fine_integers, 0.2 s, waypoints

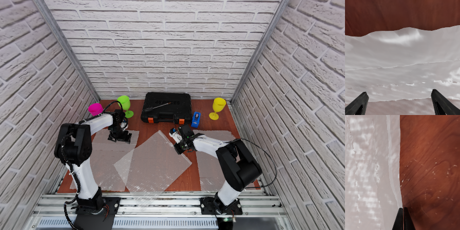R 308 -90 26, 23 40 -88, 66 -73 -16, 2. L 353 273 15, -6 1 -100, -12 -99 0, 89. Camera -52 -54 805, 63 -1 -78, 0 -100 1
30751,-9014,2568,-26144,-9550,-5297,190,35306,27281,1546,-31284,1879,1015,8889

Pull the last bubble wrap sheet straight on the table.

30564,-9143,2589,-26250,-9333,-5114,0,35582,27261,548,-31283,1877,788,8952
